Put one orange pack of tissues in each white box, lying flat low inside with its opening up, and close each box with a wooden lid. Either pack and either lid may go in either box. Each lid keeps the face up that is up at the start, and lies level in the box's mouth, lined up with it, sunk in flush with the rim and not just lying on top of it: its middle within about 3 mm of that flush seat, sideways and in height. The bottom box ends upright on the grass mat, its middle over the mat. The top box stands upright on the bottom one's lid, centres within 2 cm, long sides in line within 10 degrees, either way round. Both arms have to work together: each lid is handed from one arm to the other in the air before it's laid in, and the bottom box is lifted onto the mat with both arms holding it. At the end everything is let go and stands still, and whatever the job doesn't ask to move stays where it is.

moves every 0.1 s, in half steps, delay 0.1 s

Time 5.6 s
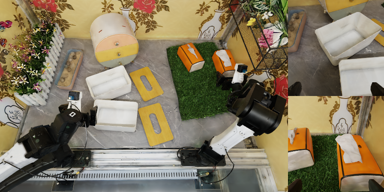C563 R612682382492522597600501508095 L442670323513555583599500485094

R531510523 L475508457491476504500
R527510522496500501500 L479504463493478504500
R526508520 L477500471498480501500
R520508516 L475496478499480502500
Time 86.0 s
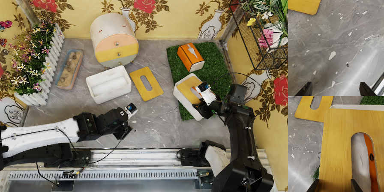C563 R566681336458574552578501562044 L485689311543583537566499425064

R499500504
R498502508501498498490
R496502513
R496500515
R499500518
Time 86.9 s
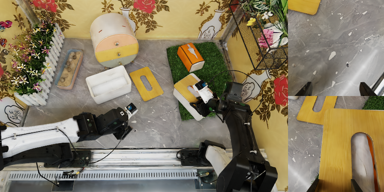C563 R563682338455574550577503564044 L485689311543583537566499425064

R509494511504504495490
R510494509504502495490
R510494509504502495490
R510494509504502493490
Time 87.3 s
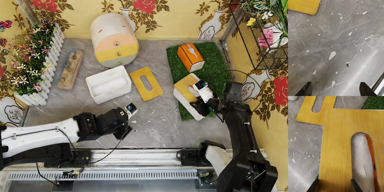C563 R563682339455574551577503563044 L485689311543583537566499425064

R510494509504502495490
R509496507504502495490
R505496504
R503496503
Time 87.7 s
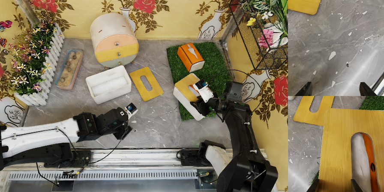C563 R564682340457574552578501563044 L485689311543583537566499425064

R502496501
R500496500
R500496500
R500496500
hold
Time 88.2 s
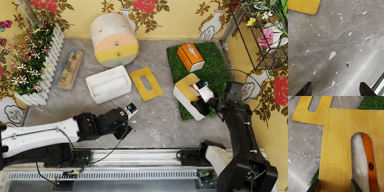C563 R564682340458574552578500562044 L485689311543583537566499425064

hold
hold
hold
hold
R498500499498500501514
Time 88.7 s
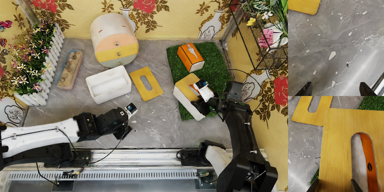C563 R564682340458574553578500562044 L485689311543583537566499425064

R499500498498500501511
R499502498498500501509
R499506496
R497508495
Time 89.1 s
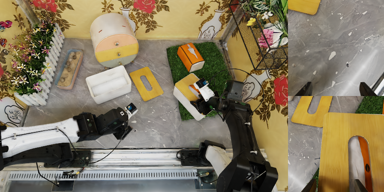C563 R564681341458574553578499562055 L485689311543583537566499425064

R497508495
R497512495499500504531
R497514497501502504531
R497520497505502505525
